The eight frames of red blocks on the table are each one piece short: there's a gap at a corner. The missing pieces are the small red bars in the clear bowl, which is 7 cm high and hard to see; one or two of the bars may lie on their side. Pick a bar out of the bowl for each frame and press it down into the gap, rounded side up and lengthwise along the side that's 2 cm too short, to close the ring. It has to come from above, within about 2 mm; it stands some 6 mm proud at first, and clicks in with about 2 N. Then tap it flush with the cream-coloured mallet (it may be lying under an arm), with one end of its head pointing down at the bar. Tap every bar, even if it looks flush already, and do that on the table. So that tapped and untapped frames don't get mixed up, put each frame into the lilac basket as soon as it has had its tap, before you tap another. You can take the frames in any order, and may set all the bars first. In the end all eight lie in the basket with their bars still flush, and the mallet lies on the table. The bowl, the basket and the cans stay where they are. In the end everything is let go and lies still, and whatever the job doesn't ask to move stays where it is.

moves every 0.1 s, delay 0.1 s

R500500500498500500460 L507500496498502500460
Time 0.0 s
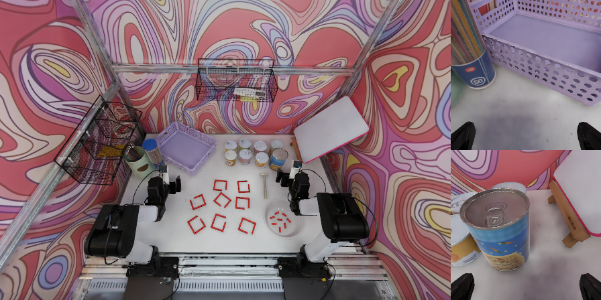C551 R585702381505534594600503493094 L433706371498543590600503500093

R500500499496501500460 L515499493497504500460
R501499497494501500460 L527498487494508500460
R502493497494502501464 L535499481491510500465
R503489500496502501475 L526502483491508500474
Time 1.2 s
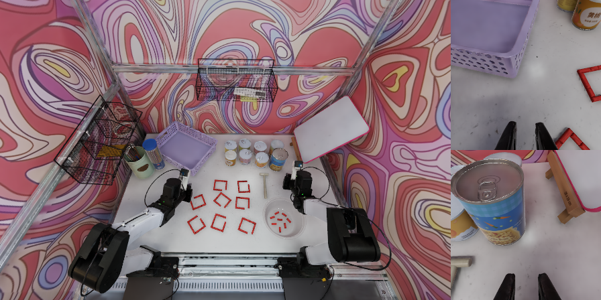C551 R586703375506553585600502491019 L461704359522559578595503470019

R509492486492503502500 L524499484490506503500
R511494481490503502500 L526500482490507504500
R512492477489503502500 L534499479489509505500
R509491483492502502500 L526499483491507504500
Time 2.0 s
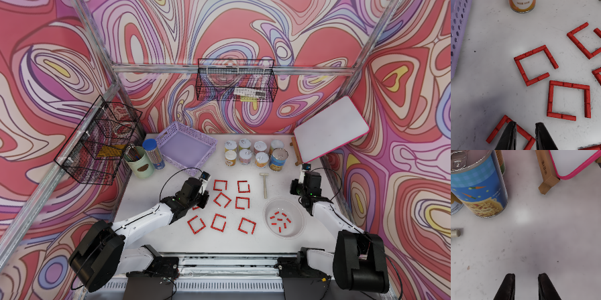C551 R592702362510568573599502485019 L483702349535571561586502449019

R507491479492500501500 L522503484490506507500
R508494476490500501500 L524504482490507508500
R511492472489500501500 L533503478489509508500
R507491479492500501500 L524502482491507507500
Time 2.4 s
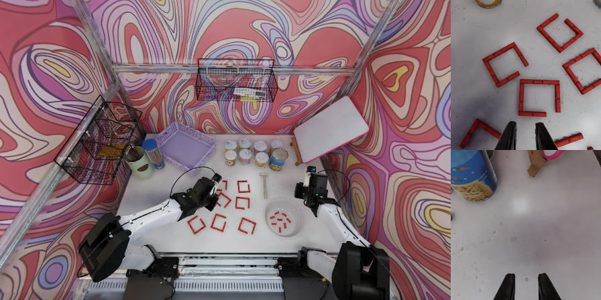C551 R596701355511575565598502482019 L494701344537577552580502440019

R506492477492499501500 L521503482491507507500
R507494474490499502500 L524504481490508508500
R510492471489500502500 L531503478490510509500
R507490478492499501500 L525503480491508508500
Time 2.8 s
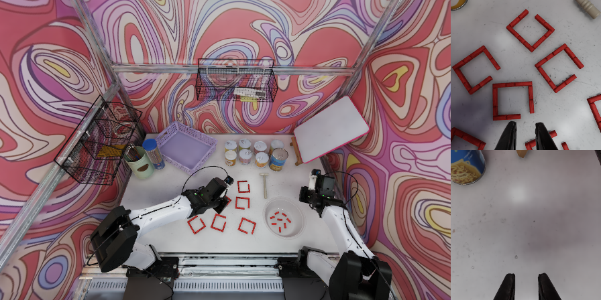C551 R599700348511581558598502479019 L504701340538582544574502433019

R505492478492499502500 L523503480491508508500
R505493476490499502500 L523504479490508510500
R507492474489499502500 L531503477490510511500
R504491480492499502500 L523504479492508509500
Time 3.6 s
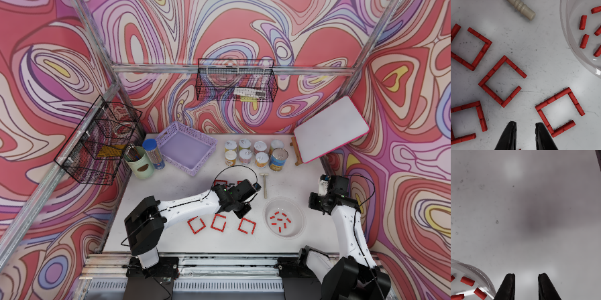C551 R604698336509591541597501476019 L526699331535590527559501419019

R502495483491499503500 L518506476492510512500
R501496483490499503500 L518506476492511514500
R503495483489500503500 L524506477492512514500
R502495487491500503500 L517506478493510513500
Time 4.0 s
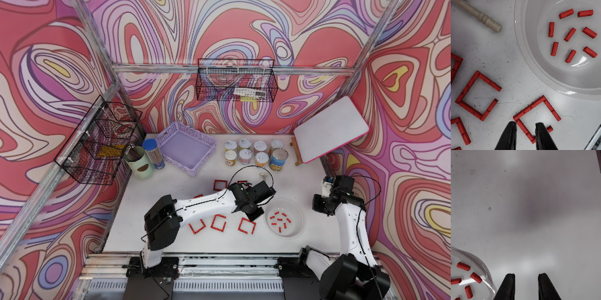C551 R606697331508594533597501474019 L538698326533592520550501413019

R501496489491500503500 L509507478493509513500
R500497490492500502500 L503507481494508513500
R501496492493500501500 L504507483495507512500
R501495492494500501500 L502508484495507512500
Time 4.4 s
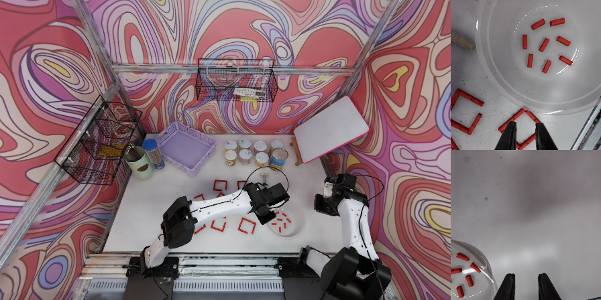C551 R606697329505596526596502474019 L547698322529595514542501409019

R502495494494500501500 L500508485495506511500
R502495494495500500500 L497508487495505510500
R502496494496500500500 L495508489495504510500
R502496494496500500500 L495507489496504509500
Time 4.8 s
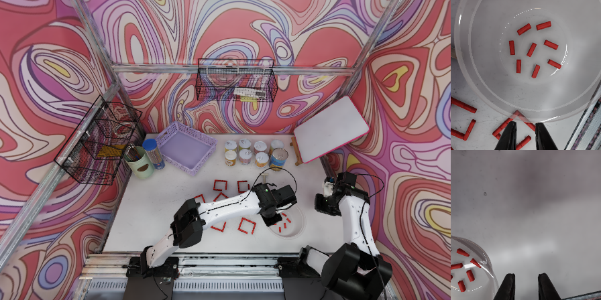C551 R606696328504597522596502473019 L552698319526596511537501407019

R502495495496500500500 L496507489496504509500
R502495495496500500500 L496508488496504509500
R502495496497500500500 L494508489496504508500
R502496496 L491509491496503508500
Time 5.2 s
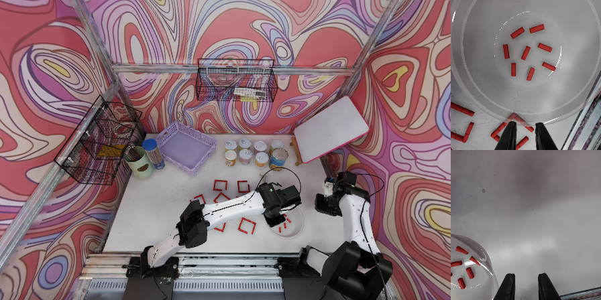C551 R606696328503598520596502473019 L554697318524596510535501406019

R501497497 L488508492497502508500
R501499497 L490508494497501507500
R500499498 L490508494497501506500
L491507495497501506500
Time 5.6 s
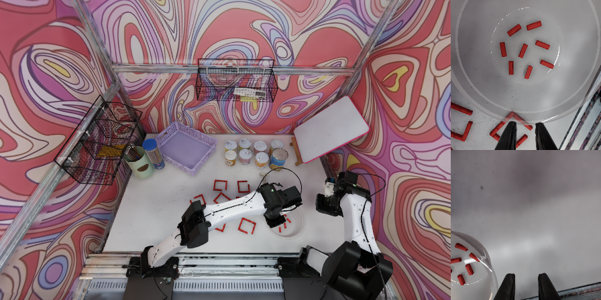C551 R607695327503598518596502473019 L554698317523597509534501406019

L492507495498501505500
L495505496498501504500
L497502497
L499500499
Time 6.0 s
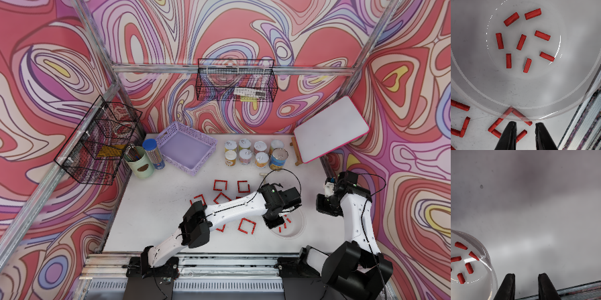C551 R607695327503598518596501473019 L552699316518598507533500406019

L499499500
hold
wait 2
L501499501501502498500
L502500501502504498500
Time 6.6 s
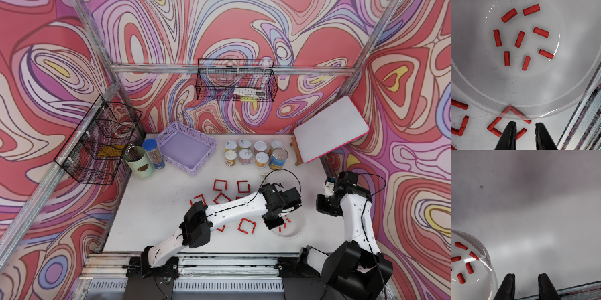C551 R607695327503598518596501473019 L551700316517598506532500405019

L507501504503507496500
L512497506504510494500
R501500505 L523500512505514491500
R501499509 L531505515505517491500
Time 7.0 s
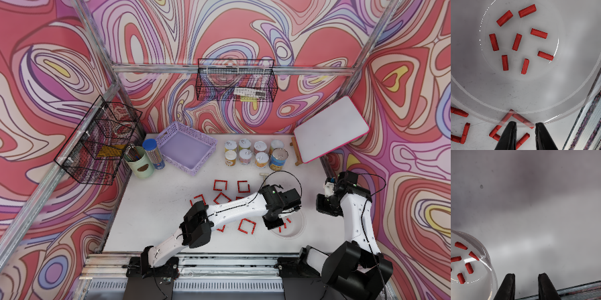C551 R607695327503598518596501473019 L553702316519598506525501403019

R502498515499500500500 L536513517505518490500
R502497517 L534520519504517492500
R502498517 L526521518503514493500
R500499511 L519512514502510494500
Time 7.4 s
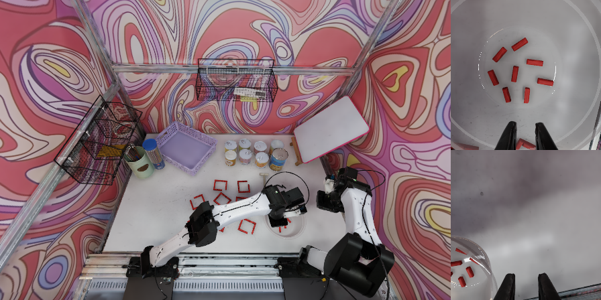C551 R608695330503599516596501474019 L561706319526596505508503400019

R501499511500501500500 L515509510502508494500
R501498513 L514506508502508493500
R501498514499501500500 L513509507502507494500
R499499511 L509513507501506495500
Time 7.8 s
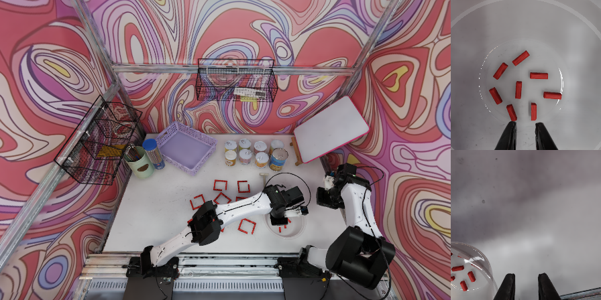C551 R609694334503599516596501474019 L565710321530595504499504400019

R499499509 L507512507501504496500
R499499507 L506512508501504496500
R499499508 L507509508501504496500
R499500508 L507509508501504496500
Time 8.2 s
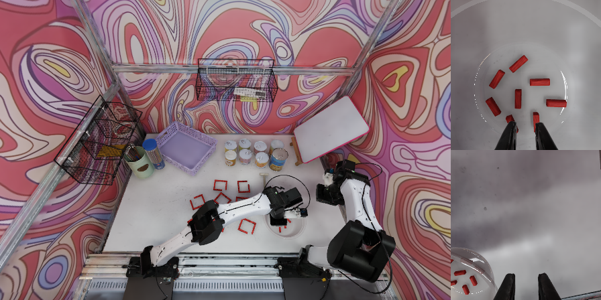C551 R609694337503599515596501474019 L566713321532595503494505400019

R498500506 L506507507501503496500
R498500503 L504508505
R498500502 L503506505
R498500501 L503502505
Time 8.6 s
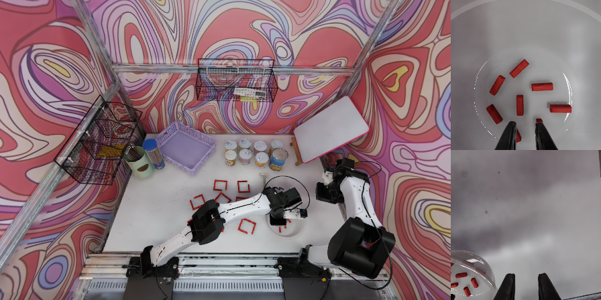C551 R609694338503599515596501474019 L567715322534594503491506401019

R498500501 L503501505
R498500501 L502502505
R498500501 L501502504
L500502503
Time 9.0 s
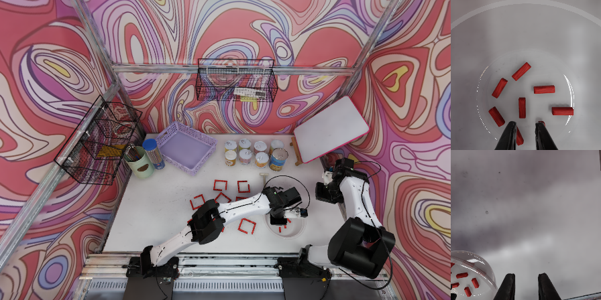C551 R609694338503599515596501473019 L567715323535593503491507401019

hold
hold
hold
hold
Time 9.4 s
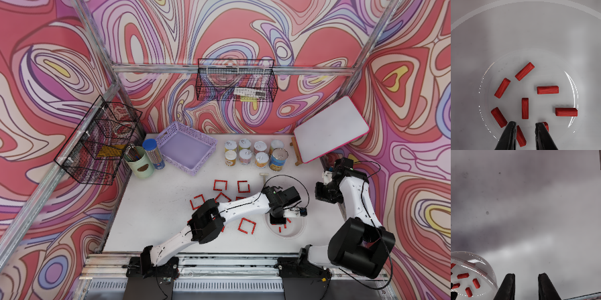C551 R609694339503599515596501473019 L568715323536593503491506401019

L503506500
L505510501500499500500
L506511502
L506511502
L506506502
L506503502
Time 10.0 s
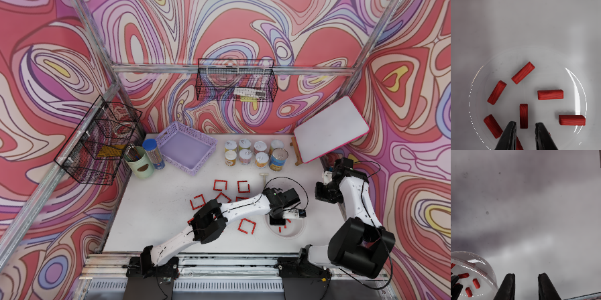C551 R609694339503599515596501473019 L568720323534594502491505401019

L506503502
L504507501
L502511500
L500511500
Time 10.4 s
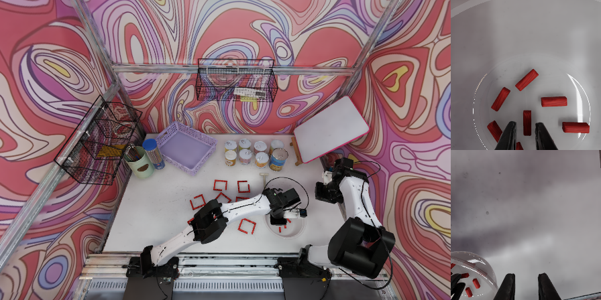C551 R609694339503599515596501473019 L569720324537593503491507401019

L500509499
L500506499
L500505500
L500505499
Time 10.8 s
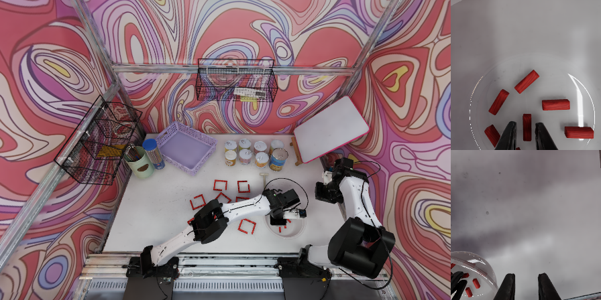C551 R609694339503599515596501473019 L569722324537593503491507401019

L499505499
L499505499
L499503499
hold
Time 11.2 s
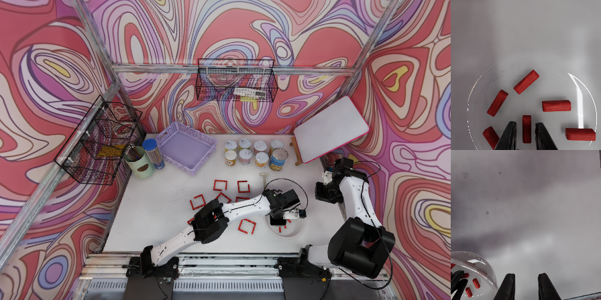C551 R609694339503599515596501473019 L569722324536593503491507401019

hold
hold
L500501500500500501481
L500501500500500501481
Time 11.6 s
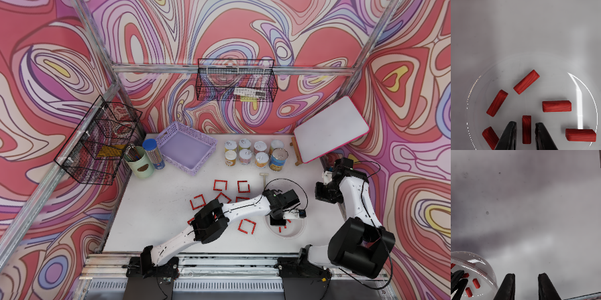C551 R609694339503599515596501473019 L569723324536593503492506401013

L500500500500500501495
L500500500500500501495
L500500501500500500495
hold
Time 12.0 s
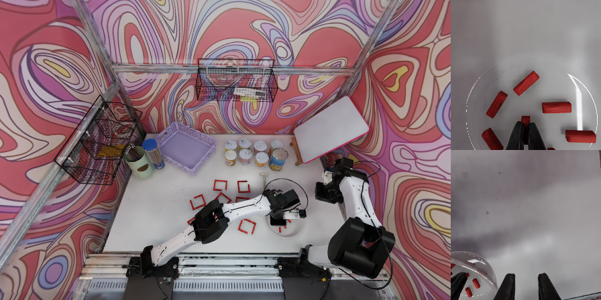C551 R609694339503599515596501473019 L569723324536593503492506401006

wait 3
R500500500499502500500 L499493500
R500500500499504500500 L498485500
R498501499498508500500 L496471501
R497501497498511500500 L494458502
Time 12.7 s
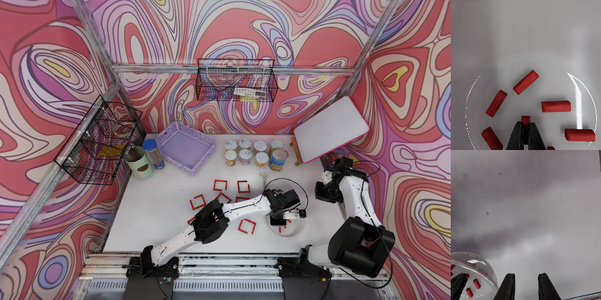C551 R609694339503599514596501471019 L569722324535594502492506401006

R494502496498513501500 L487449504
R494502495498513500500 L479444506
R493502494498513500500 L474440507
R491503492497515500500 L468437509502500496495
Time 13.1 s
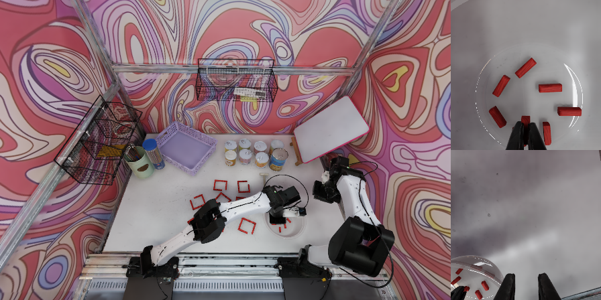C551 R607694339505599513593500462019 L566716324533595502492504400003

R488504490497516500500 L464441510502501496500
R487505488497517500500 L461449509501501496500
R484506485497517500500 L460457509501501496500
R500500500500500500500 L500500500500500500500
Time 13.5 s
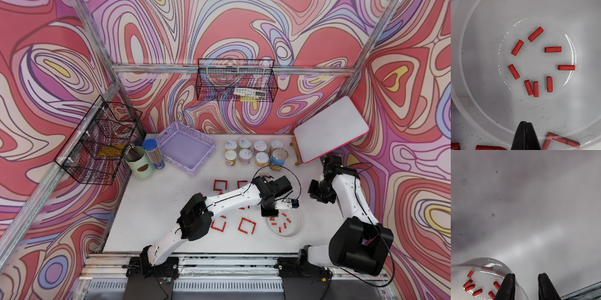C551 R603695339506599510587500451019 L554704328532595503494505400000

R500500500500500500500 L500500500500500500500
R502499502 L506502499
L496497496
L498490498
